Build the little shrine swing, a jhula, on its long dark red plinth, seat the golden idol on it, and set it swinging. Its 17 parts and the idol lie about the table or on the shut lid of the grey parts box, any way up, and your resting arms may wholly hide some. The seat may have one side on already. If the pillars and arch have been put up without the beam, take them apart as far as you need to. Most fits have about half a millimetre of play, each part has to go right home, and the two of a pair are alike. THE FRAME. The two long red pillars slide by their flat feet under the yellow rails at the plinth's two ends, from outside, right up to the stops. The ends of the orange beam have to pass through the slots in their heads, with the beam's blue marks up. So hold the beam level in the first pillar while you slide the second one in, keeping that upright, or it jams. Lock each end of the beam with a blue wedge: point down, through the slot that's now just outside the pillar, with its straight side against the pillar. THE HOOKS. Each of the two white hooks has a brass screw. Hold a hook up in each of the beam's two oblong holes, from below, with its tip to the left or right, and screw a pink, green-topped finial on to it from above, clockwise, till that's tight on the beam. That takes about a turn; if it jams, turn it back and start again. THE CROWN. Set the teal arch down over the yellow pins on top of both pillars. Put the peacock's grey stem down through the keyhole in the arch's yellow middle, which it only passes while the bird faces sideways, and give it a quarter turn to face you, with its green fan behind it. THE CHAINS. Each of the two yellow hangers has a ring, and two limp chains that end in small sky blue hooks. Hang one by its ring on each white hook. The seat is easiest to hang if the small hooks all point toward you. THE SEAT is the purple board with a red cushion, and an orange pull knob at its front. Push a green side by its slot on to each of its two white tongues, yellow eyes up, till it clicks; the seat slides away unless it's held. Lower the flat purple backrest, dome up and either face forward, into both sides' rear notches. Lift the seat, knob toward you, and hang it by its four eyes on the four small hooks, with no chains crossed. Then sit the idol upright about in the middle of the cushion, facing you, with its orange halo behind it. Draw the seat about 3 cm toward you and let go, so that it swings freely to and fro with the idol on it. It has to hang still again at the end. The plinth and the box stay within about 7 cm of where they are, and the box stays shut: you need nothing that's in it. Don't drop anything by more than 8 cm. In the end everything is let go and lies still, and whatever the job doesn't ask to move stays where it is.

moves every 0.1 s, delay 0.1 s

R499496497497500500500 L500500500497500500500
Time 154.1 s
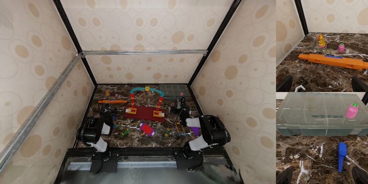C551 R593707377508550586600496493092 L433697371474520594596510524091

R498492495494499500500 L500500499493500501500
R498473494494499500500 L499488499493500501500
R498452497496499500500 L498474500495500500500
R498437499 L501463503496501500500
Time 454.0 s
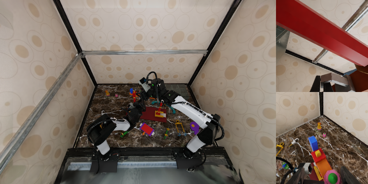C551 R501642369422545543550503587056 L511667372532494595451413511004

R506501485500453501500 L500498499
R508507487500455501500 L500498500
R510509489499458501500 L499498500
R509508491501467501500 L499498500
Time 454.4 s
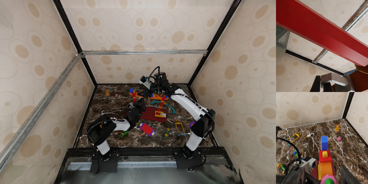C551 R501644370412545511513501599056 L511667372532494595451413511004

R509506493502475501500 L500498499
R509508493501485501500 L500498499
R509509498500492501500 L500498500
R511507500498496501500 L499498500
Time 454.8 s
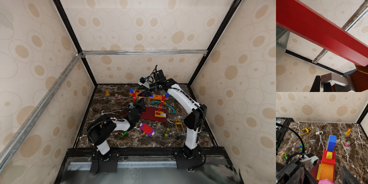C551 R500646369411545500498496600056 L511667372532494595451413511004

R512506500497498500500 L499498500
R512505501496499500500 L500498500
R512505501495499500500 L500498500
R512505501495499500500 L500498500
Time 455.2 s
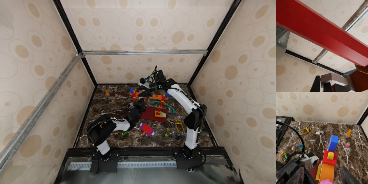C551 R500646369411545500498496600056 L511667372532494595451413511004

R512505501495499500500 L500498500
R512505501495499500500 L500498500
R510505501496499500500 L500498500
R506504499497499500500 L499497500
R502503498 L499498500
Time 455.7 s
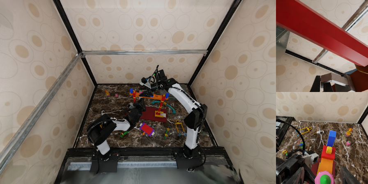C551 R503647370411545499497498600056 L511667372532494595451413511004

R500502498 L500498499
R500502499 L500498499
L500498500
L499498500
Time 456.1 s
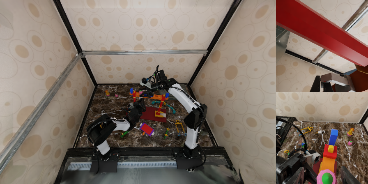C551 R503647369411545497496500600056 L511667372532494595451413511004

L499498500
L500498500
L500498500
L500498500
L500498500
R500500502500500500495 L499498500
R501501503500500500495 L499498500
R501501503500500500490 L500498499
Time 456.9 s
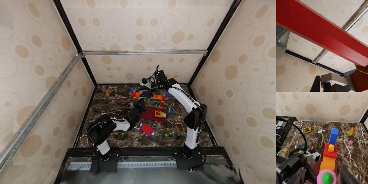C551 R503648369411545497496500600052 L511667372532494595451413511004

R501501503500500500490 L500498499
R501499502500500500490 L500498500
R501498501501500500490 L499498500
R500497503501501501490 L499498500
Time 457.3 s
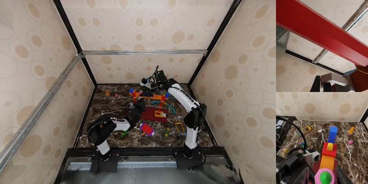C551 R503649370411545497497500600035 L511667372532494594451413511004

R500496505502502501490 L500498500
R499495508503507501490 L500498500
R498495511504511501490 L500498500
R499494513504520501490 L500497500
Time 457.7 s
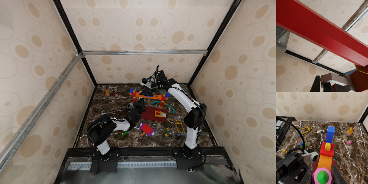C551 R503649371410543500500500600027 L510667372532494595451413511004

R502494517504528500495 L500497499
R504496518503536499495 L500497499
R506498519501541499495 L500497500
R508500518500543499505 L500498499
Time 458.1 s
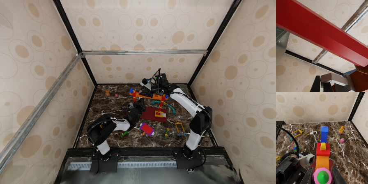C551 R503649372412543520521498598027 L510667372532494595451413511004

R510502518499544500500 L500497500
R512504516498544500500 L500498500
R514506515497544500500 L500497500
R515507514497544500500 L500498499
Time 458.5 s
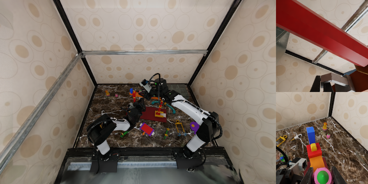C551 R504649373424543549554498584027 L510667372532494595451413511004

R517508512497544500500 L500498499
R518510510497544499500 L500498499
R520511509497543499500 L500498499
R521512507497543499500 L500498499
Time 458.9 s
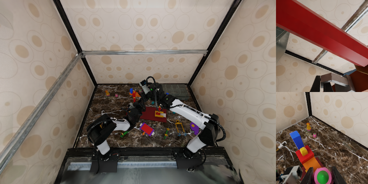C551 R505649374448543574582499558027 L511667372532494595451413511004

R521513506497543498500 L500498500
R521514504497542497500 L499498500
R521515501497541495500 L499498500
R521513499497539495500 L499498500
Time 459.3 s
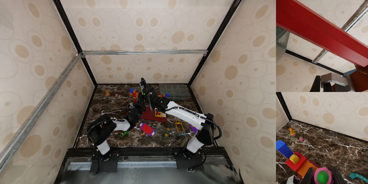C551 R506649374472543586595501531027 L511667372532494594451413511004

R520511498497538494500 L499498500
R516507498497532496500 L499498500
R512502498498527498500 L499498500
R508500498500519500500 L500498500
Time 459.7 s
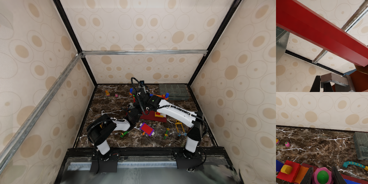C551 R506649374498547588600499502027 L511667372532494595451414511004

R503498499501512502500 L500498500
R503498499502508502500 L500498500
R503498499502506501500 L500498500
R503498499502505500500 L500498500
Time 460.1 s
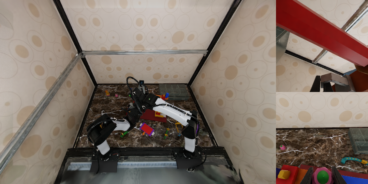C551 R507649374504547588600500495027 L511667372532494595451414511004

R502498499502504500500 L500498500
R502498499502504500500 L500498500
R502498499502504500500 L500498500
R502498500502503500500 L500498500
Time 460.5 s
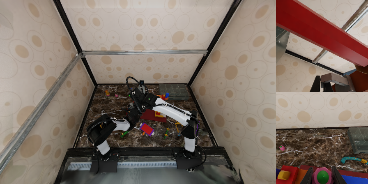C551 R507649374506547588600501493027 L511667372532494594451414511004

R502498500 L500498500
R501498500 L500498500
R501498500 L500498500
R501498500 L499498500
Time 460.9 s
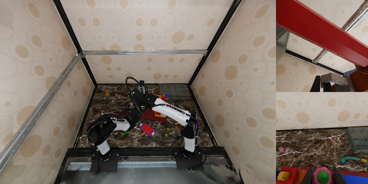C551 R507649374507546588600501492027 L511667372532494594451414511004

R501498500 L499498500
hold
hold
hold
L499498500
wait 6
R501499499500500499490
R501499499
R502495499499500499530
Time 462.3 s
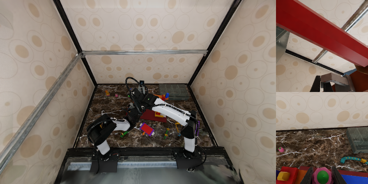C551 R507649374507546588600500492031 L511667372532494594451413511004

R502491499499500499530
R497484499500498501520
R492482500500495502500
R489481502502488505500
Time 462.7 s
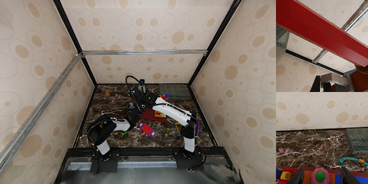C551 R507644374507546589600500492056 L511667372532494594451413511004

R487479503503482508500
R486482500504469508500
R484472496505460509500
R487467494507453510500
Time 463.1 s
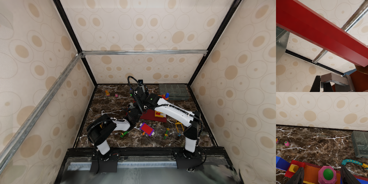C551 R506647373485549586598498518056 L511667372532494594451413511004

R483465492508449510500
R481474488507448508500
R480479486507449506500
R479486485505450505500
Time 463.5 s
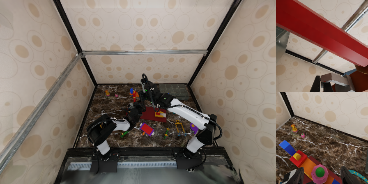C551 R506645373452550572583500556056 L511667372532494594451413511004

R480489485503451505500
R483487481502450506500
R485487478502449507500
R488489477501447507500
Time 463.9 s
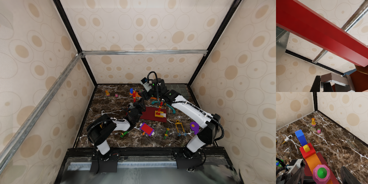C551 R506645372430551551559501581056 L511667372532494594451413511004

R490493476500446507500
R493498479500448508500
R495501480500451508500
R495502483501462507500
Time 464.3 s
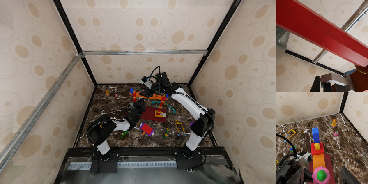C551 R505646372415550517521502598056 L511667372532494594451413511004

R494500486503472506500
R496500487502482506500
R497499492502489507500
R497497493501492507500
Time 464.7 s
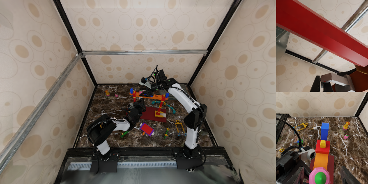C551 R504649372414550503503499600056 L511667372532494594451413511004

R497497493499493507500
R497495493499494507500
R497495493499494507500
R498495494498495507500
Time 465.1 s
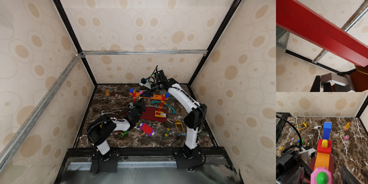C551 R504650371414550502502499600056 L511667372532494594451413511004

R498493494499495507500
R498492494499495506500
R499491495500496505500
R499492496500497504500
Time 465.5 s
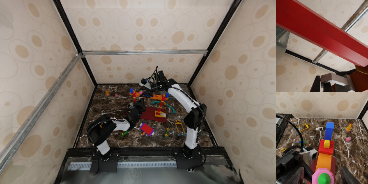C551 R503650371412547499499500600056 L511667372532494594451413511004

R500494498500498503500
R500497498
R501498499
hold
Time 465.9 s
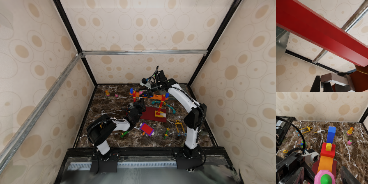C551 R503649370410544497497500600056 L511667372532494594451413511004

hold
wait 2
R502500500500501499495
R503500501500501499495
R503500501500501499490
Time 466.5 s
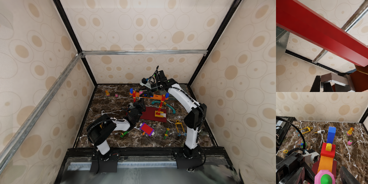C551 R503649370410544498497500600050 L511667372532494595451413511004

R502500500500501499490
R501500500499500499490
R501500499499500499490
R500499502500501500490
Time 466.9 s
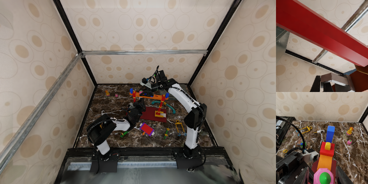C551 R504649370411545497497500600035 L511667372532494595451413511004

R499497505502502500490
R499496509503507501490
R499495512504512501490
R499496513503520501490
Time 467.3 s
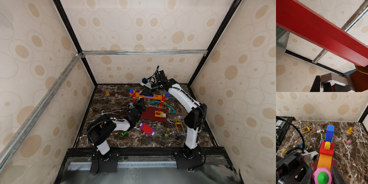C551 R504649371410544502501499600026 L511667372532494594451413511004

R500496516503526501495
R502498517502531501495
R504500518501533501495
R505502518499534500505
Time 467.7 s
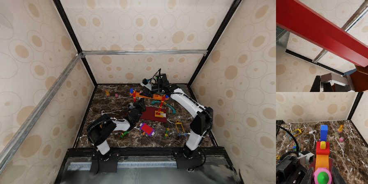C551 R504649371412543520521497598026 L511667372533494594451413512004

R506503517498535500500
R507505517497536500500
R509506516498536501500
R510507516498536501500
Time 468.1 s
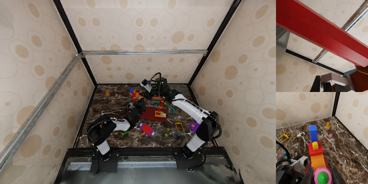C551 R504649372422543546550497587026 L511667372533494594451413512004

R511508515497536501500
R512509514497536500500
R513510513497536500500
R513511512498536500500
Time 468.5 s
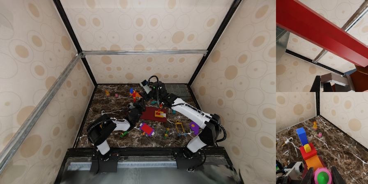C551 R505649373437544565571499570026 L511667372533494594451413512004

R514512510498536500500
R515513509498536499500
R515514509498536499500
R515514508497536498500
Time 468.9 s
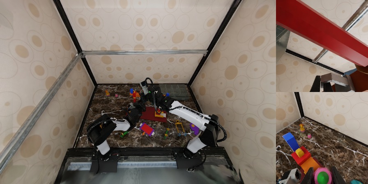C551 R506649373456543579588500548026 L511667371533494594451413512004

R516515507497536497500
R517515506497536496500
R518515504497535495500
R517513503498535495500
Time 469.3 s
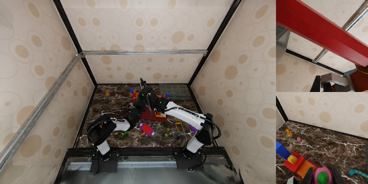C551 R506649373476545586597502526026 L511667371533494594451413512004

R516510502498534494500
R513506502499530495500
R510502502501525497500
R507500503502517499500
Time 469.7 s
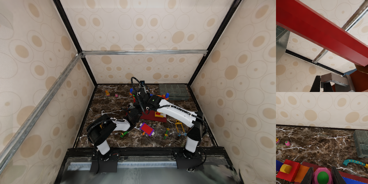C551 R507650374499549587600500501026 L511667372532494594451413511004

R503499504503512500500
R503499504504508500500
R503499504505507499500
R503499504505507499500
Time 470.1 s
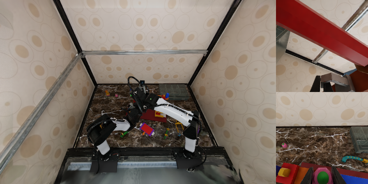C551 R507650374501549587600502498026 L511667372532494594451413511004

R503499504505507499500
R503499504505507499500
R502499504505506498500
R502499504504506498500
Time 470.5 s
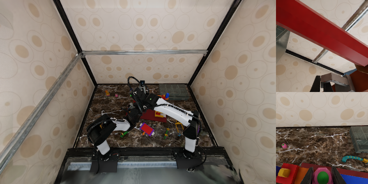C551 R507650374503548588600501496026 L511667372532494594451413511004

R502499504504505499500
R502499503502503499500
R501499502
hold
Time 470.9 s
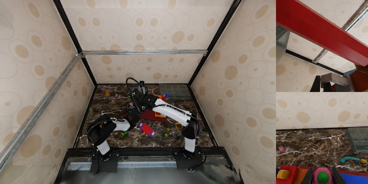C551 R507650374506546589600500493026 L511667372532494594451413511004

hold
hold
hold
R500501500500500499490
R500504500499500498490
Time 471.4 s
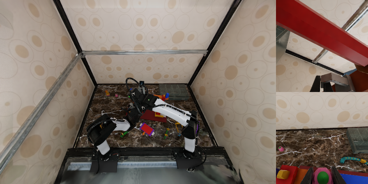C551 R507649374507546589600500493026 L511667372532494594451413511004

R501500500499500498531
R501497499498500498531
R499490501498498499520
R497485502497496501500
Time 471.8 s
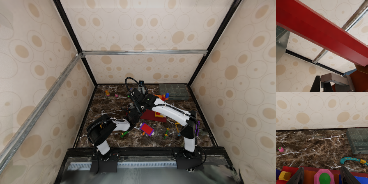C551 R506646375506545589600501492056 L511667372532494594451413511004

R495480501500489504500
R492478498502481506500
R489482493502467504500
R486474488504457505500
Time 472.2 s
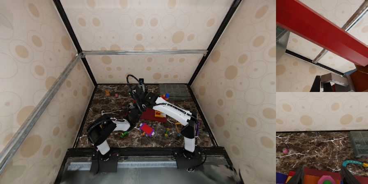C551 R505647375498546589600500503056 L511667372532494594451413511004

R486470486505450505500
R483472484506446505500
R482481482506446503500
R481488479506446501500
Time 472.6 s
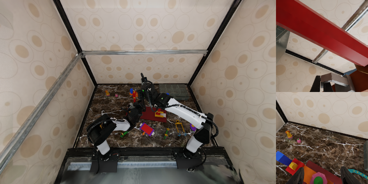C551 R507644375459546578589502545056 L511667372532494594451413511004

R479493478504447501500
R479495477502448501500
R483492473502447502500
R485492470501446503500
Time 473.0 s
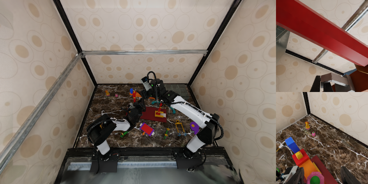C551 R506645375436548559568502573056 L511667372532494594451413511004

R488495469501445504500
R491500468499445504500
R493505469499448504500
R494506471499450505500
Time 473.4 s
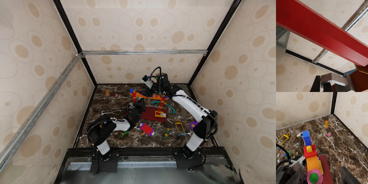C551 R506645375417548528533501594056 L511667372532494594451413511004

R494505474500459504500
R495505477501468504500
R497508480501479503500
R498510484500486504500
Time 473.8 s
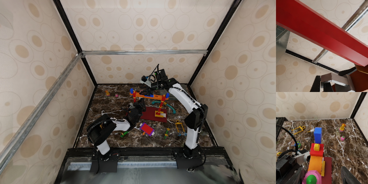C551 R504648374413548506506498600056 L511667372532494594451413511004

R499504485498490504500
R499502485497491505500
R499500486496492505500
R499500486496492505500
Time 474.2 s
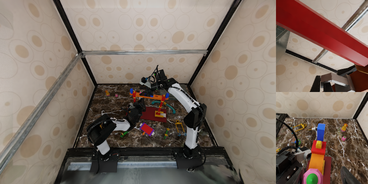C551 R504649374413549505503496600056 L511667372532494594451413511004

R499500485496493505500
R499500485496493505500
R498498487496493504500
R498491490499495505500
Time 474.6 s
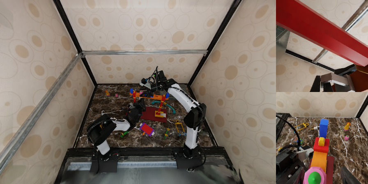C551 R504652372412548500500499600056 L511667372532494594451413511004

R499490492499496504500
R499492494500498503500
R500493496
R501495498
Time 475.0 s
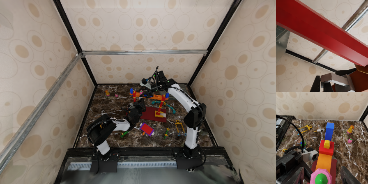C551 R503650371411545497497501600056 L511667372532494594451413511004

R501495499
R501496499
R501496499
R501496499
